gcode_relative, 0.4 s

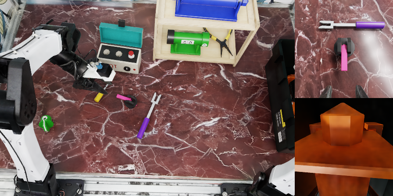R 292 -455 67, 4 8 -100, -1 -100 -8, 46. L 313 155 83, -22 -67 -71, -95 33 -2, 33. Camera -49 19 822, 41 0 -91, 2 -100 1

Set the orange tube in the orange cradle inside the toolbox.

T1 G91 G1 X-1.0 Y-0.1 Z-4.8 A0.4 B0.6 C0.0 S0.1
T2 G91 G1 X0.0 Y0.0 Z0.0 A0.0 B0.0 C0.0 S33.3
